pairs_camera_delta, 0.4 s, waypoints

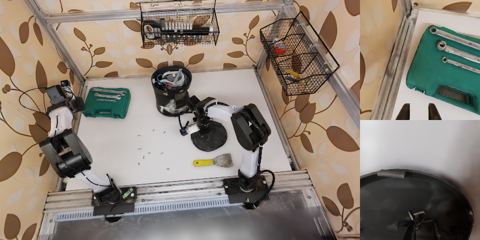R 111 66 1038, 2 51 86, -34 -81 48, 18. L -507 -82 975, -17 -21 96, 97 -23 13, 19. Camera 956, -2 -52 -86

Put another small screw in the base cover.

R: position x=-5 y=-11 z=-21 rotation rx=+1.0 ry=-1.9 rz=-0.2 grip=+8 | L: position x=+0 y=+0 z=+0 grip=-1
